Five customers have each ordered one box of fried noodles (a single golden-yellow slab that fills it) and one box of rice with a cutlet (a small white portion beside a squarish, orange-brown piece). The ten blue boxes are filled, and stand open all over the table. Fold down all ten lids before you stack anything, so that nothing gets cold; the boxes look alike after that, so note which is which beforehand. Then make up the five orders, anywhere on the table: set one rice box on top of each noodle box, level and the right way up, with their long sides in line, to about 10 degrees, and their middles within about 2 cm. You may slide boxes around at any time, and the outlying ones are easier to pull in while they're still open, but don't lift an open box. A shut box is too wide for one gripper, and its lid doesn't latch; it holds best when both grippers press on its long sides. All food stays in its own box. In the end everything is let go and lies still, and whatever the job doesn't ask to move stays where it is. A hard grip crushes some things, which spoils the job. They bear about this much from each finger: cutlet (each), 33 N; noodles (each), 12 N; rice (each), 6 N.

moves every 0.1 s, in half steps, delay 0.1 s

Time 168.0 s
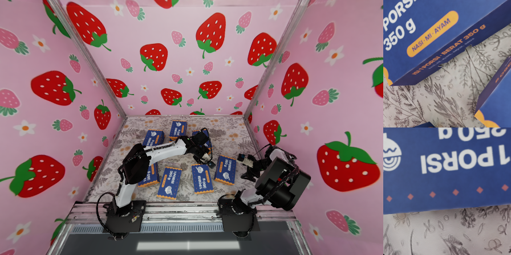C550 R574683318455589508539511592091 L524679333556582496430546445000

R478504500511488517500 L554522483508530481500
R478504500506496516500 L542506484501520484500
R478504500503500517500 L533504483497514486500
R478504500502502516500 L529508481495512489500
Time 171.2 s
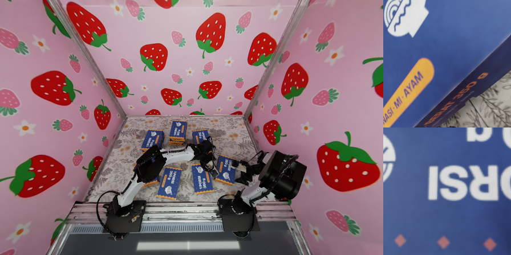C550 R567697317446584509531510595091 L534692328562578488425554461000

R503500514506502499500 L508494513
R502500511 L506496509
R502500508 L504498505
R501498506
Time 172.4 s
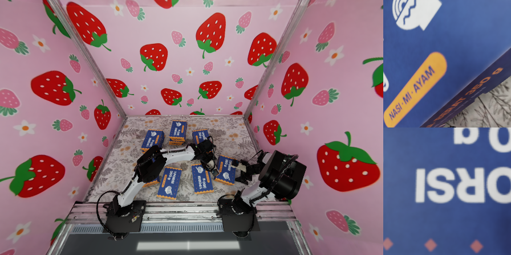C550 R567697319447584511532508595091 L535692330562578491426554460000

R481500507 L518498491499502497500
R483500503502502504500 L513502487499502497500
R486498500503504507500 L512498486499504494500
R481494499502502511500 L519494482498506492500
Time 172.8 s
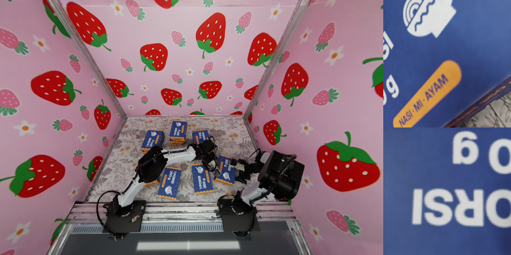C550 R565697320447584510530508595091 L537691330563577491426555461000

R460474500501504524500 L541468460498514482500
R438456500502506537500 L563442438498524470500
R426432499502508547500 L581378424502530453500
R415410498502510554500 L601316413506538437500
R412388499501510556500 L600284408505538434500
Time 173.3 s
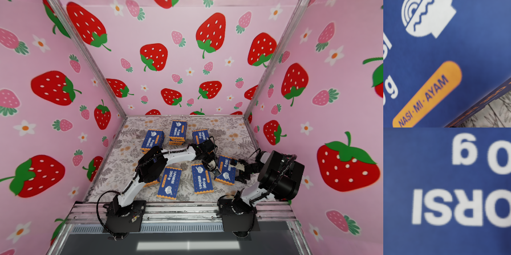C550 R565696320447584511531507595091 L537691329563577491426555461000

R408368497499510559500 L597254401505540434500
R407354496501512560500 L591256399503540437500
R406352497501512560500 L584270399503538442500
R404360496501512560500 L584282399503538442500
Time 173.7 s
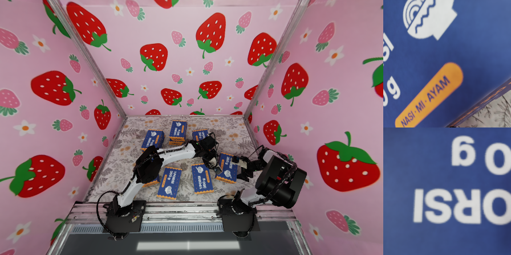C550 R566686320448584512531506595091 L538681330563577491427556461000

R404366496501512560500 L585290401504536440500
R389388494501506560500 L572304406505528438500
R374406491502502559500 L557314411507520432500
R342428484502490559500 L518330408507504432500
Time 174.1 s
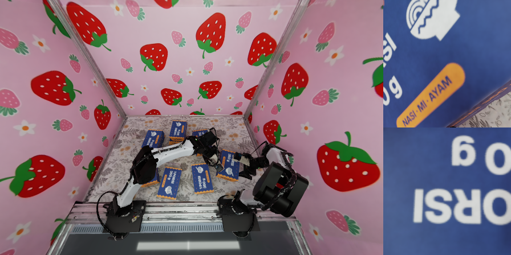C550 R564676320448585512530505595091 L536671329564576493428557460000

R323442481500482558500 L493340413510492430500
R310448479501476556500 L475348419510484430500
R312448483503474553500 L475350433513478430500
R314446487506474552500 L477352444514474428500
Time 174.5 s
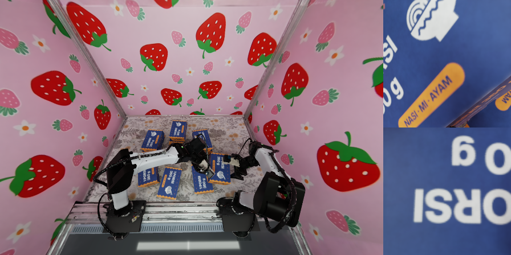C550 R547676317446584500511507599091 L518670320564577501435555448000

R313446489505470554500 L475354455516470429500
R325454489502472554500 L493364464518476430500
R338462491501474553500 L508372474519480428500
R374478495499484552500 L544392491519492431500
